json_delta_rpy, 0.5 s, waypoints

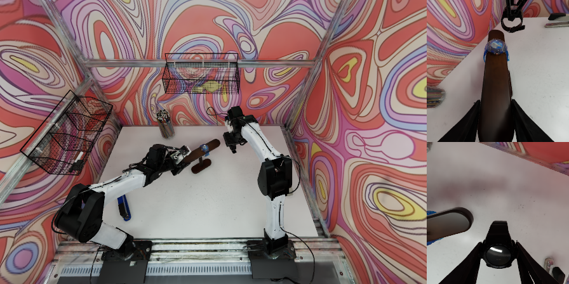R 466 -159 173, 35 12 -93, 32 -95 -1, 53. L 373 78 147, 59 -60 -55, -79 -56 -24, 48. Camera -125 -61 899, 63 0 -78, -1 -100 0

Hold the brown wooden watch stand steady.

{"right": {"position": {"x": 0.0, "y": 0.0, "z": 0.1}, "rotation": {"roll": 0.0, "pitch": 0.1, "yaw": 0.1}, "grip": 0.13}, "left": {"position": {"x": 10.9, "y": 6.1, "z": -0.9}, "rotation": {"roll": 1.4, "pitch": -0.3, "yaw": -12.7}, "grip": 0.44}}
